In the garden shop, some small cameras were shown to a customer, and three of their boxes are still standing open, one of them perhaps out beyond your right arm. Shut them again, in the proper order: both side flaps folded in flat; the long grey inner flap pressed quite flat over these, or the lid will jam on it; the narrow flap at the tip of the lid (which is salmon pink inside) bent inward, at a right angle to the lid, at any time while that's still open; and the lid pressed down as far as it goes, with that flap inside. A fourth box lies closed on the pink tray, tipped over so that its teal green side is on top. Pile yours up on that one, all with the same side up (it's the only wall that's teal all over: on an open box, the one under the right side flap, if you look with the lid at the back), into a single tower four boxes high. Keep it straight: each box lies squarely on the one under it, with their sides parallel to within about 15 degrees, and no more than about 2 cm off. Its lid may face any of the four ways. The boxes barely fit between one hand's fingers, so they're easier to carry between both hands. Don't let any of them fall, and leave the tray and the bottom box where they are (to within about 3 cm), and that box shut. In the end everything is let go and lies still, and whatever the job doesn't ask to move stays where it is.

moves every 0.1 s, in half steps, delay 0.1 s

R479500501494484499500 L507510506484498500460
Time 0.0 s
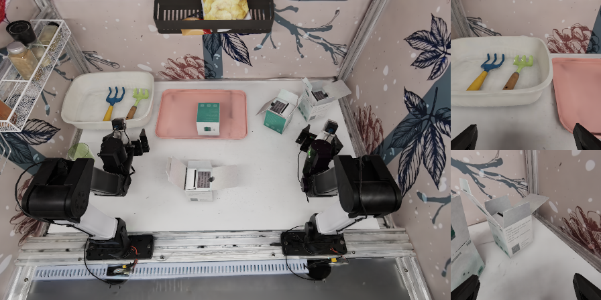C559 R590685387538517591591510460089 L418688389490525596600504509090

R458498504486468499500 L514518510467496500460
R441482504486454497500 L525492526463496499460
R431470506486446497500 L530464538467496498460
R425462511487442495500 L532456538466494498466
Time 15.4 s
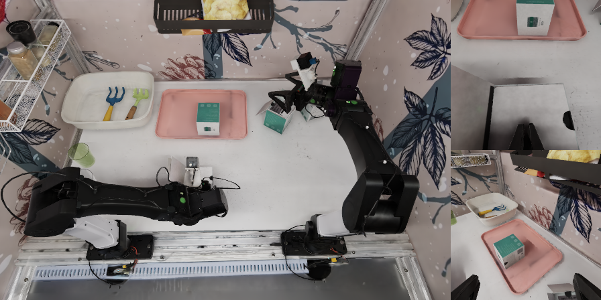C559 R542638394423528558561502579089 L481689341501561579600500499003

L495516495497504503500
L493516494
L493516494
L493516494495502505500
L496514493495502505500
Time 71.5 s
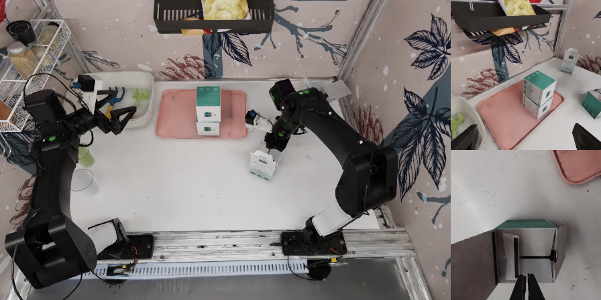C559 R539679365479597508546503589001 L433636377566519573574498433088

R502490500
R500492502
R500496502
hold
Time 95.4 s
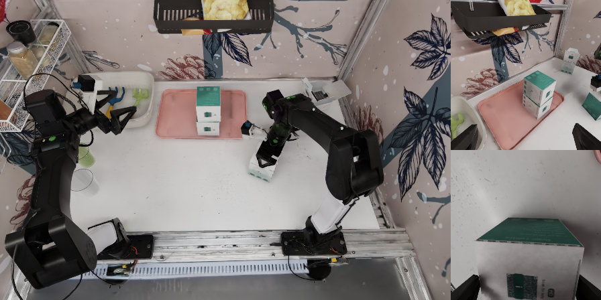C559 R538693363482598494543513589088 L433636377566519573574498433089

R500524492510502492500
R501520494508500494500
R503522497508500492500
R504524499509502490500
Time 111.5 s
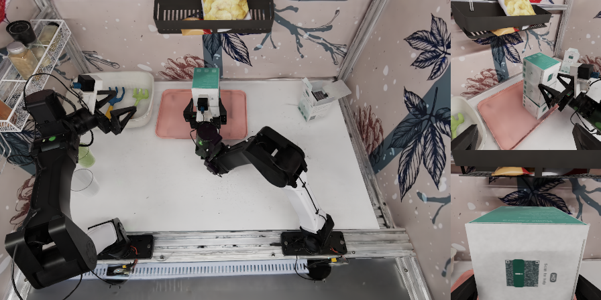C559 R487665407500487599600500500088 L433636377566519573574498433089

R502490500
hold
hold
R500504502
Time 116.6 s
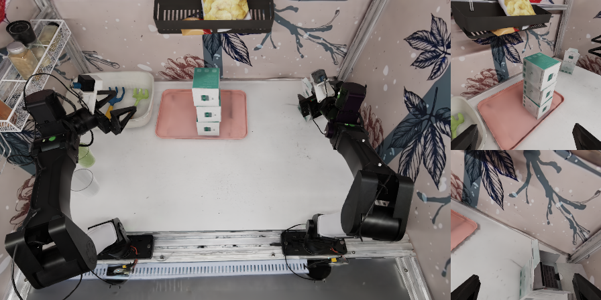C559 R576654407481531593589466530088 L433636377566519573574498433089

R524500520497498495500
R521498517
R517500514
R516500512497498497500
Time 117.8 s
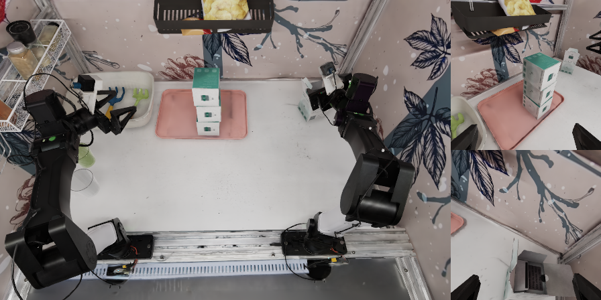C559 R584653413482533593588463530088 L433636377566519573574498433089

R503500503
R503500503
hold
hold
hold
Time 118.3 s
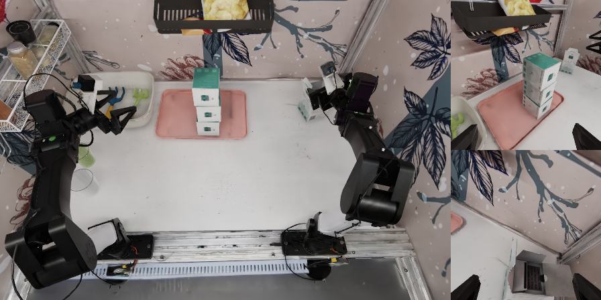C559 R584653413482533593588463530088 L433636377566519573574498433089

hold
hold
R500500500500500500460
R500500500500500502460
R500500500500500500464
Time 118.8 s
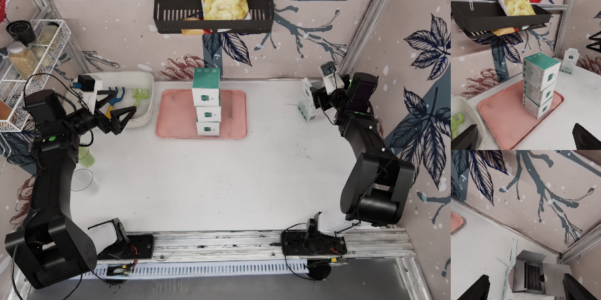C559 R584653413482533593588463530060 L433636377566519573574498433089

R500500500500500500484
R500500500500500500492
hold
hold
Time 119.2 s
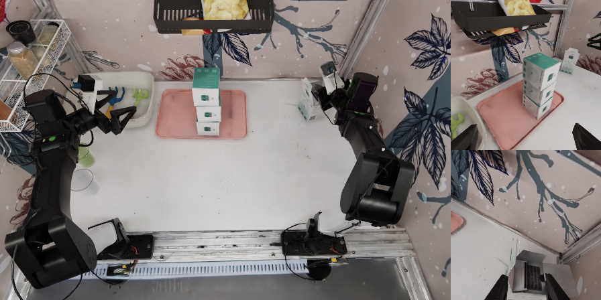C559 R584653413482533593588463530034 L433636377566519573574498433089

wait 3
R501528504507500498500
R504554507515500495500
R502584507511500496500
R503596505504502499500
R501574506504502499500
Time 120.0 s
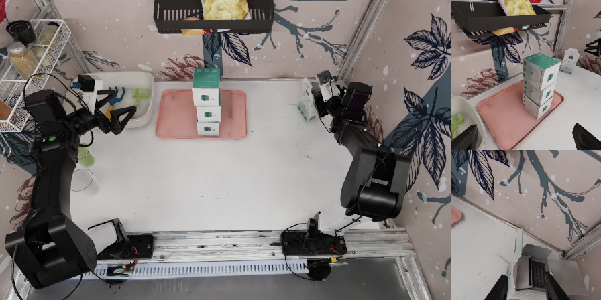C559 R585664414482533593588463530034 L433636377566519573574498433089

R501542504508502500500
R498530516506502499500
R494524523504502501500
R493526527500502500500
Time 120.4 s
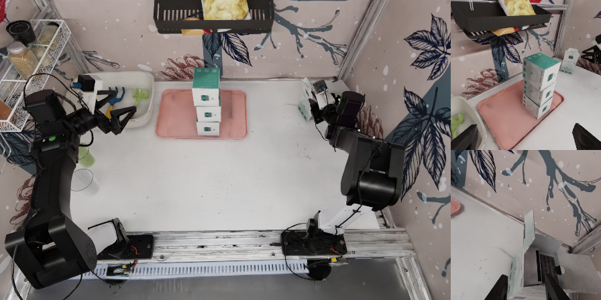C559 R585673415482534592588463531034 L433636377566519573574498433089

R494514523
R492498525
R490492524506502499500
R492496525
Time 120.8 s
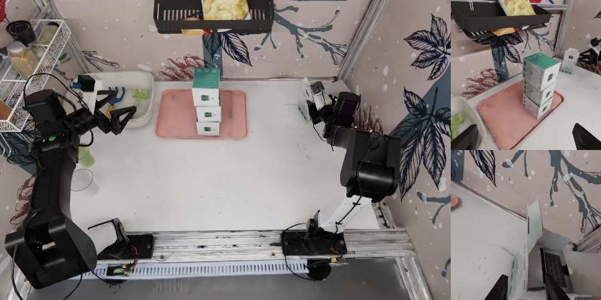C559 R585678418482536592588464531034 L433636377566519573574498433089

R491500522
R493500521
R491500520
R491496519
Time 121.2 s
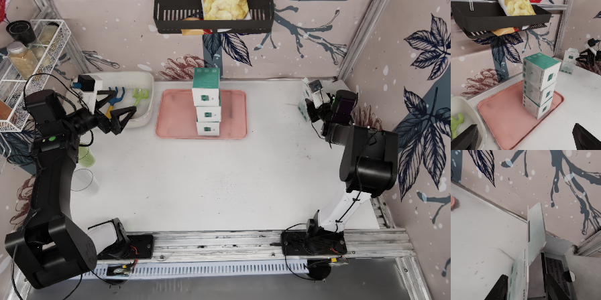C559 R584679421482536592588463531034 L433636377566519573574498433089

R492494515
R494494509
R494492507
R494494507
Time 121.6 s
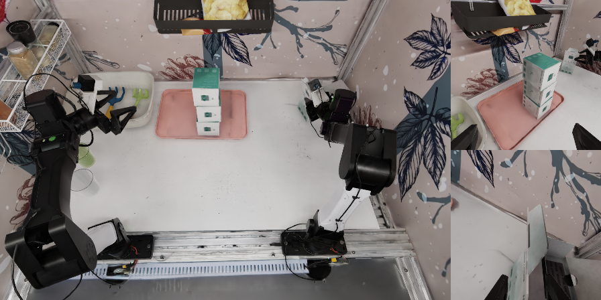C559 R584679423482535592588463531034 L433636377566519573574498433089

R495494505
R495494505
R495494505
R497496503
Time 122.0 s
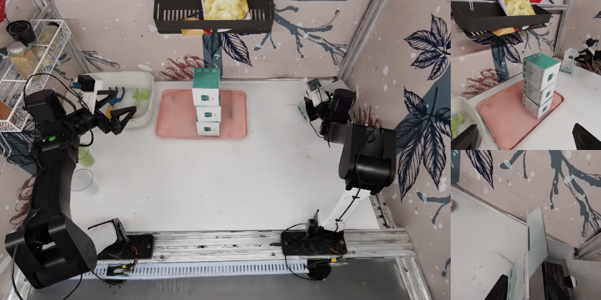C559 R583679423483534592588463530034 L433636377566519573574498433089

hold
hold
hold
hold
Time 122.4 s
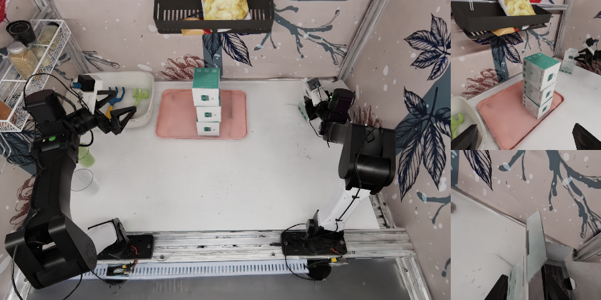C559 R583678423483533593588463529034 L433636377566519573574498433089

hold
R500502498498498501466
R500502498498498501466
R499502498498498500487
hold
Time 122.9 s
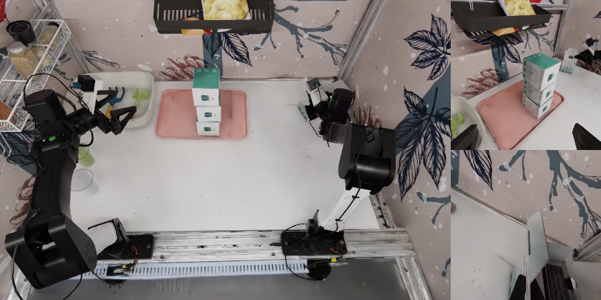C559 R583678423483534593588463530002 L433636377566519573574498433089

hold
hold
hold
hold
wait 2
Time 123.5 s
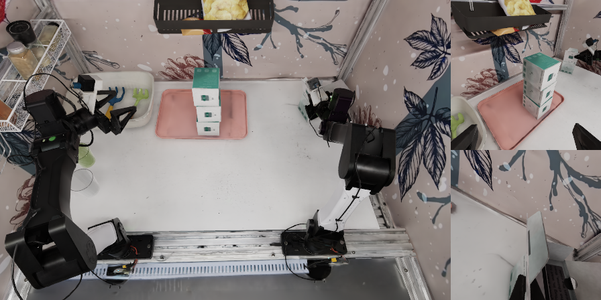C559 R583678423483534593588463530002 L433636377566519573574498433089

R486500474500502500499
R475496449500504502499
R463496423500506502499
R453496413498506501499
R453496415500508502499
R458496418500508502499
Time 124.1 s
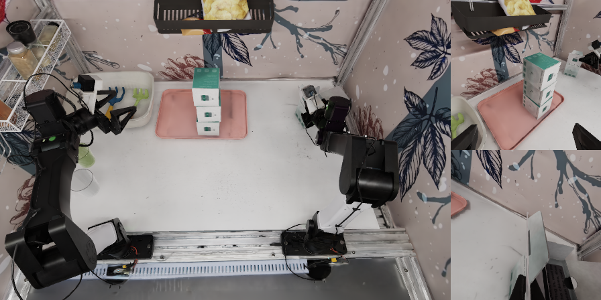C559 R577678413483535592588463530002 L433636377566519573574498433089

R476496445501508502499
R478498445501510502499
R476498439501510502499
R480498446501510502499
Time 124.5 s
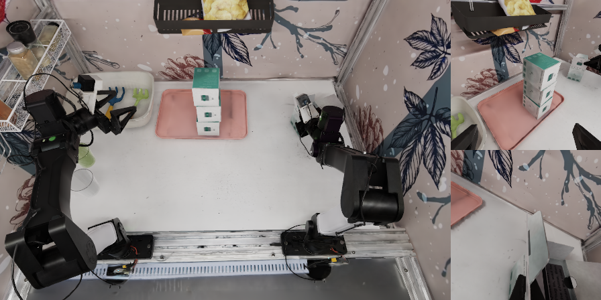C559 R571678403484536592588463530002 L433636377566519573574498433089

R477498443501508502499
R476500445502508500499
R483500453502508500499
R482500455501508502499
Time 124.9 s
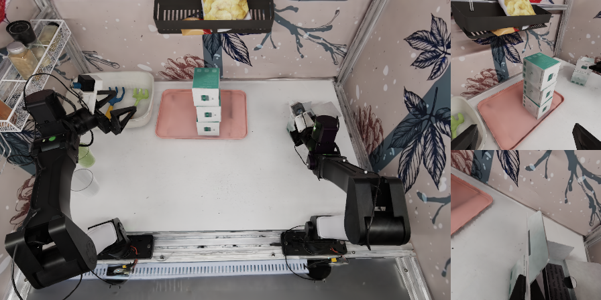C559 R566678394484536592588463530002 L433636377566519573574498433089

R485498461503508503499
R486498457503506503499
R493498470503506503499
R496498474504506501499
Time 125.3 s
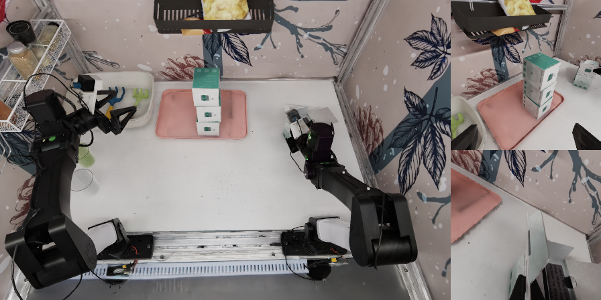C559 R562678388484537592588463530002 L433636377566519573574498433089

R495498478506506501499
R493498478506506501499
R495498478505506503499
R496496481505506503499
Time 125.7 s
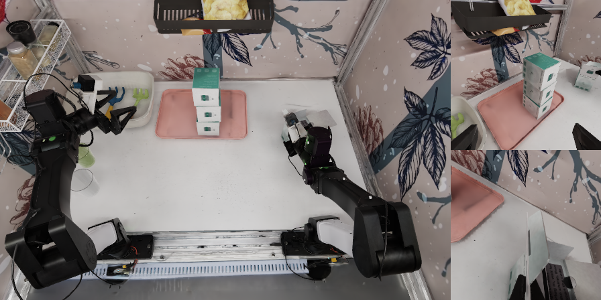C559 R560678385484536592588462530002 L433636377566519573574498433089

R496496481505506503499
R494496480505504503499
R497496485503506503499
R502496490503506503499
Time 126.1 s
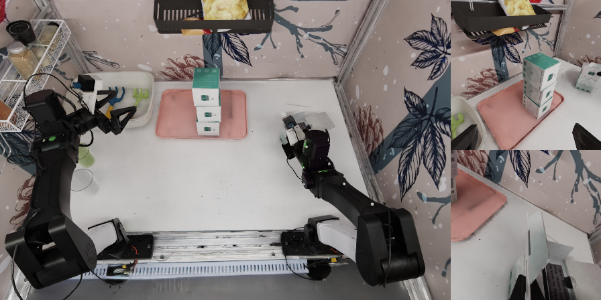C559 R558678382484536592588462530002 L433636377566519573574498433089

R503496495503506503499
R505496497505506503499
R505496497505506503499
R505496497505506503499
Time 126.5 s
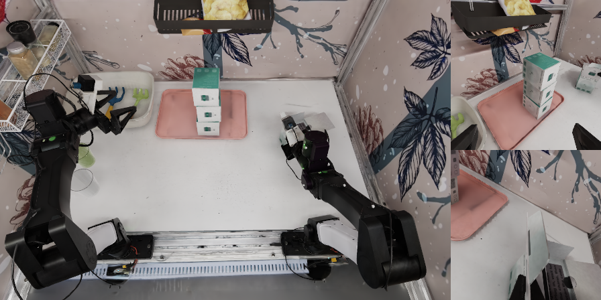C559 R558678382484536592588463530002 L433636377566519573574498433089

R507496498504504501499
R506496499
R504496501
R504496501
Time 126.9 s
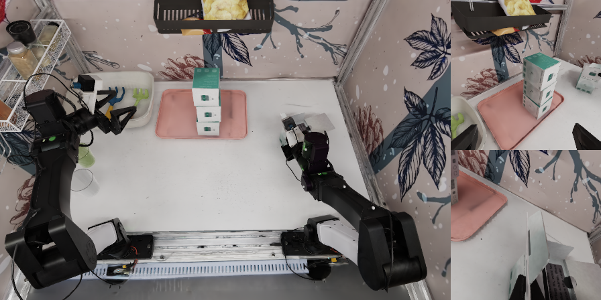C559 R558678381485535592588463529002 L433636377566519573574498433089

R504496501
R504496501
R504496501
R504496501
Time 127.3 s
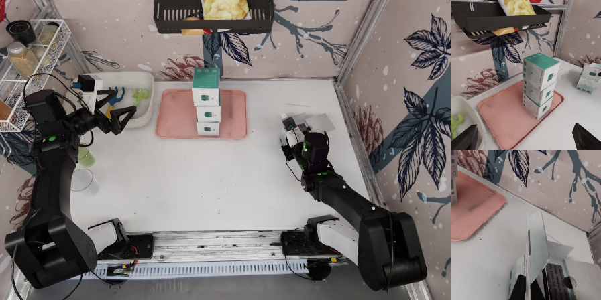C559 R558678381485535593589463528002 L433636377566519573574498433089

hold
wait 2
R498498501502500500533
R498498501502500500533
R498500500500500500521
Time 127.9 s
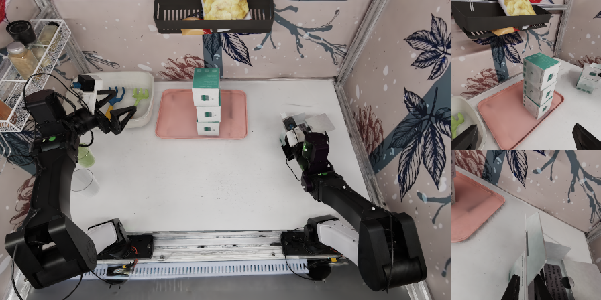C559 R558677382486534593589463527023 L433636377566519573574498433089

R499506498
R497508497
R497510497
R497510497
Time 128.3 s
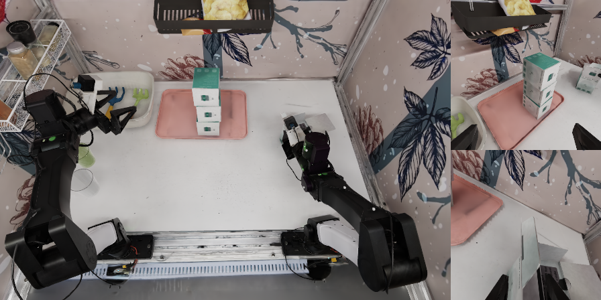C559 R559676382487532594589462526033 L433636377566519573574498433089

R497510497
R503520470488498499500
R508526440480498497500
R508526434478500497500
R509518436471500499500
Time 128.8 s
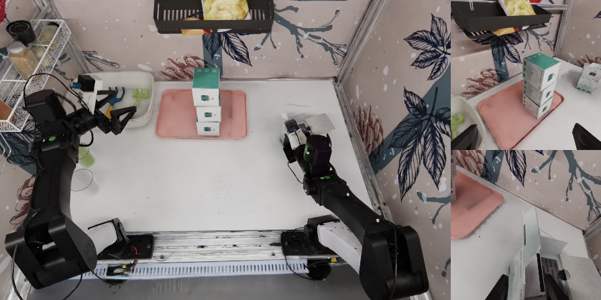C559 R560676377487534593589463526033 L433636377566519573574498433089

R508518440463502499500
R513502456454504501500
R515482473450506504500
R518472484445508505500
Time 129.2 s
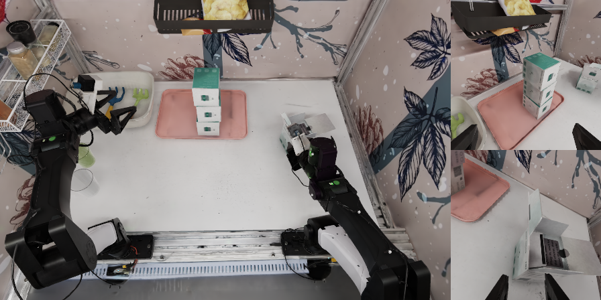C559 R561675370488547588589466531033 L433636377566519573574498433089

R520482484441508506500
R523494483439508506500
R523494481441508506500
R527494484443508507500
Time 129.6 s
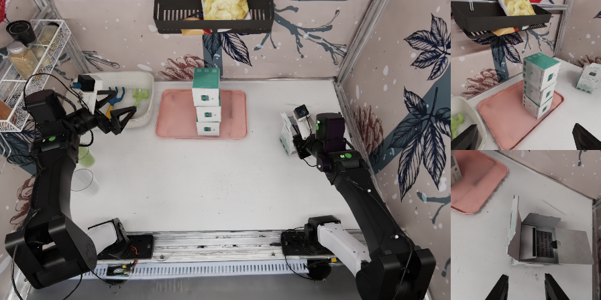C559 R565669371491567574591475533033 L433636377566519573574498433089

R528488486447508508500
R530494487447508506500
R530498487447506506500
R519504482460502505500
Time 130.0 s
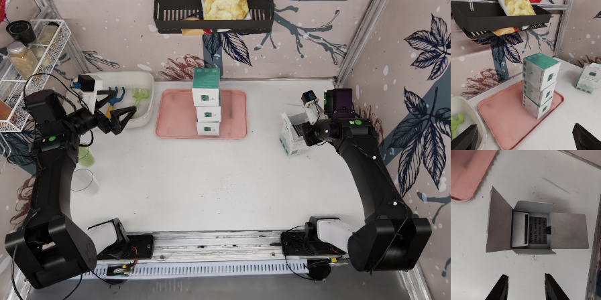C559 R570666373494583556594485531033 L433636377566519573574498433089

R517504481462502505500
R515504481466502506500
R516498492466502506500
R511500490474500504500
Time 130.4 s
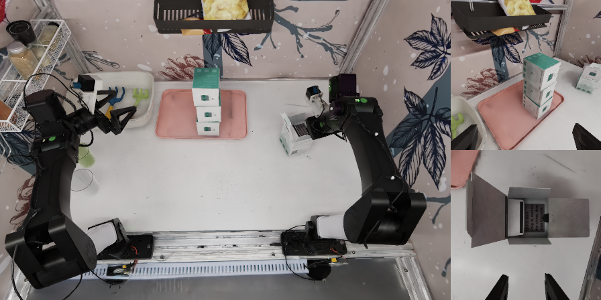C559 R574666373495591541595492530033 L433636377566519573574498433089

R507500487476500505500
R508500485478500505500
R512498493476502505500
R514500493476502507500
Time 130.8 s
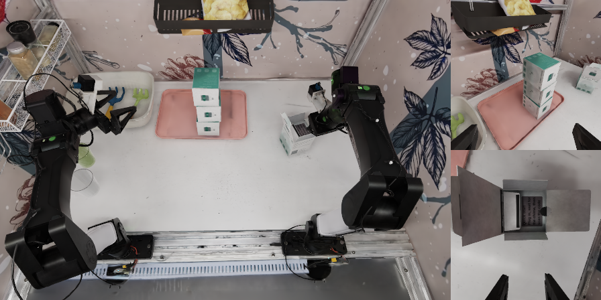C559 R576666373495595532596495529033 L433636377566519573574498433089

R510500492476502507500
R507500487482500506500
R499498485486498505500
R497498485491498504500
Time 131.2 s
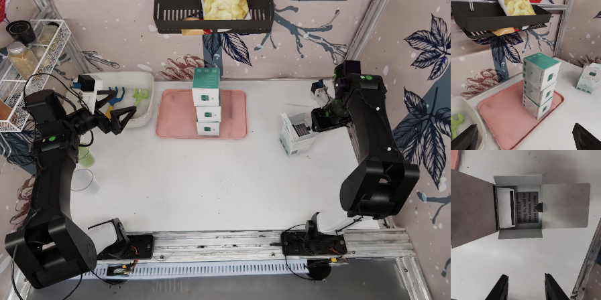C559 R578666374495597524596498527033 L433636377566519573574498433089

R496498489493498504500
R498498493495498505500
R498498493495498505500
R497498495
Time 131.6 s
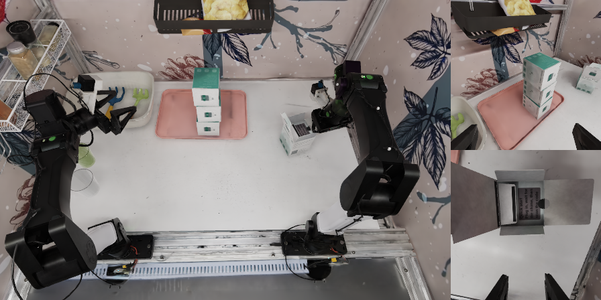C559 R578666373494597522596499527033 L433636377566519573574498433089

R499500498
hold
hold
hold
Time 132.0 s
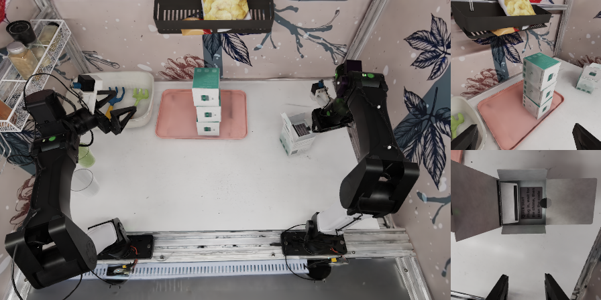C559 R578666373493597521596501528033 L433636377566519573574498433089

hold
hold
R500528510507498498472
R500558518511496496472
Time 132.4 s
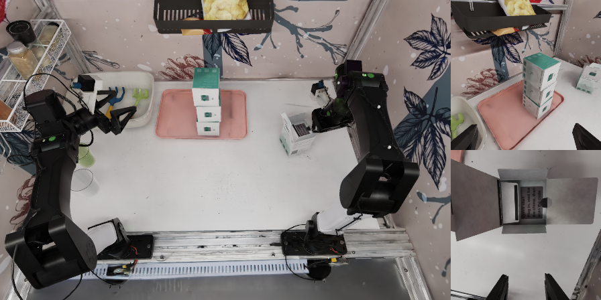C559 R578666373493597521596501528026 L433636377566519573574498433089

R500568518513496497488
R498566516513496497500
R498556518515498497500
R498560510511498498500
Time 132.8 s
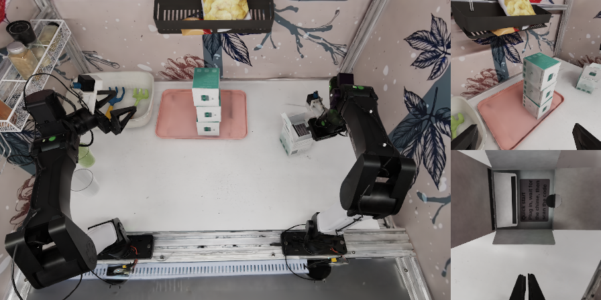C559 R578678372493598520596501529002 L433636377566519573574498433089

R497562503506500499500
R491536519504500499500
R486510534504502499500
R481502555
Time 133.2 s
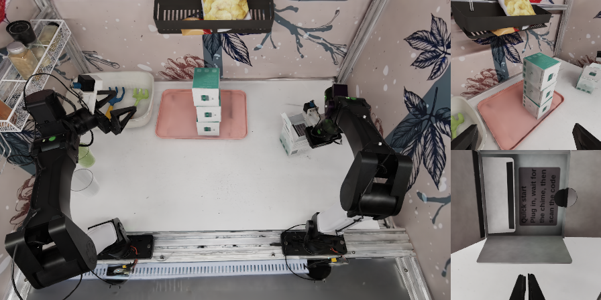C559 R578687372493598519596501530002 L433636377566519573574498433089

R477504569
R476510574506502499500
R478514575507502498500
R482524559507502498500
